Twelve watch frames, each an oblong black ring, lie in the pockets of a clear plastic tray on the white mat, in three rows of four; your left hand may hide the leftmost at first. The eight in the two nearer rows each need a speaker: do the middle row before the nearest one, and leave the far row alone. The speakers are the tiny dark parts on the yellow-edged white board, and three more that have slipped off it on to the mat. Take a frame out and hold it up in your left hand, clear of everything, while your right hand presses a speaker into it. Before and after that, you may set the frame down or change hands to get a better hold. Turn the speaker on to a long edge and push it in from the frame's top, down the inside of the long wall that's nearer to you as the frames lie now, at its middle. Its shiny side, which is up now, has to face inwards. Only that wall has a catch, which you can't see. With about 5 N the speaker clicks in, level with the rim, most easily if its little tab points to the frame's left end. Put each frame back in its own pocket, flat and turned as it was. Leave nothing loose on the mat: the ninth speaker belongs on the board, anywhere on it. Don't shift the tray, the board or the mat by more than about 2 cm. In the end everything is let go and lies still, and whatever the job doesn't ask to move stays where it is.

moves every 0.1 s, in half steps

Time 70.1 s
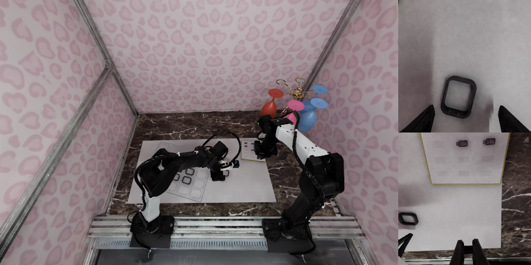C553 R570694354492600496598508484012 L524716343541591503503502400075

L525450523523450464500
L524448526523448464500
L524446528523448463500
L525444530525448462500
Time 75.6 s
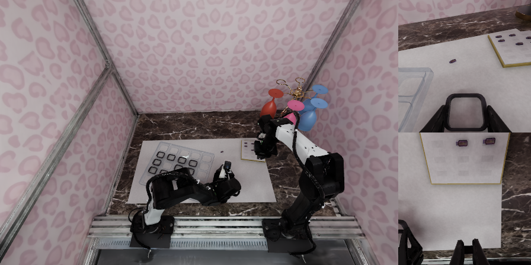C553 R570694354492600496598508483012 L527707349522537590597506475048

R468492515 L510436567536496495490
R448488525 L510448567540496496490
R430490529498500502490 L513450563542498495490
R432494527 L514450556540498494490
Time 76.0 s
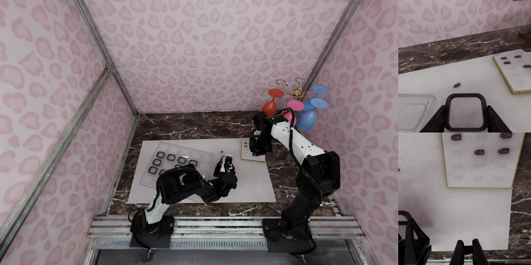C553 R562691358491600500598509485012 L528704359520521596597511478048

R426496526 L510450549535498493490
R425494524494504501490 L510446539533498491490
R416492528494504501490 L511450532533500491490
R438498517494504501490 L505462523525500493490
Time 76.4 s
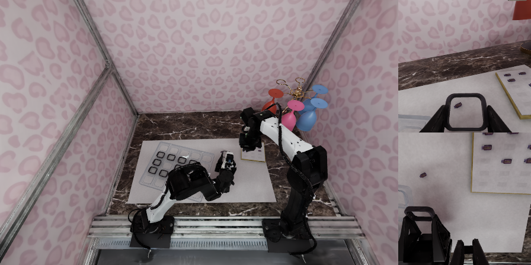C553 R550688363489599501598511486012 L530700364519507598597513480048

R438500515494504501490 L501470516517500494490
R434500516492504500490 L502474508511502494490
R427500523494504499490 L504476507507502494490
R420510519494502501490 L501484506505502497490
